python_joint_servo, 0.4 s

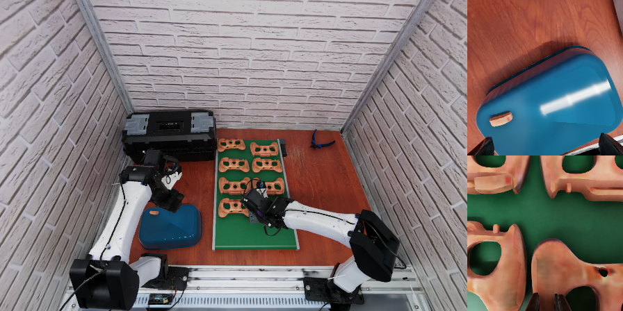R joints 57 96 61 -36 21 45, 247 -39 71, 46 6 -89, 13 -99 0, 13. L joints 2 68 63 -74 4 19, 217 298 166, 17 -6 -98, -31 -95 0, 80. Camera -110 72 900, 60 1 -80, 6 -100 4
right.servo_j([0.995, 1.675, 1.056, -0.620, 0.374, 0.793])
right.gripper.move(0.013)
left.servo_j([0.039, 1.188, 1.106, -1.299, 0.066, 0.338])
left.gripper.move(0.080)

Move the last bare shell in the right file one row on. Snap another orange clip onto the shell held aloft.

right.servo_j([0.997, 1.707, 1.039, -0.559, 0.412, 0.845])
right.gripper.move(0.000)
left.servo_j([0.047, 1.185, 1.099, -1.303, 0.068, 0.339])
